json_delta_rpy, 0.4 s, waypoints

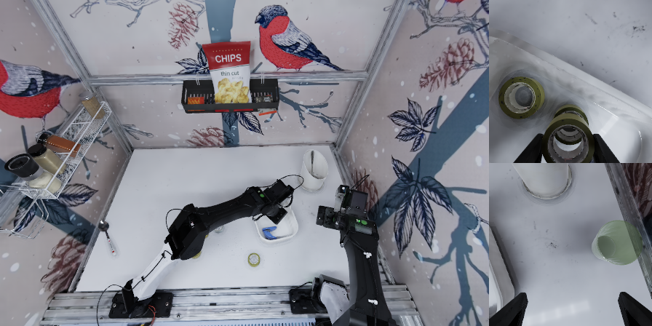R 241 -377 143, 54 -13 -83, -25 -97 -1, 85. L 312 -187 49, 28 -35 -89, -76 -65 1, 44. Camera -115 -51 886, 64 -1 -77, -2 -100 -1

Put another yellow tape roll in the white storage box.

{"right": {"position": {"x": -0.2, "y": 0.2, "z": -0.3}, "rotation": {"roll": 0.1, "pitch": 0.1, "yaw": 0.0}}, "left": {"position": {"x": 3.2, "y": 0.9, "z": -7.7}, "rotation": {"roll": 0.9, "pitch": -0.5, "yaw": 0.0}, "grip": 0.35}}
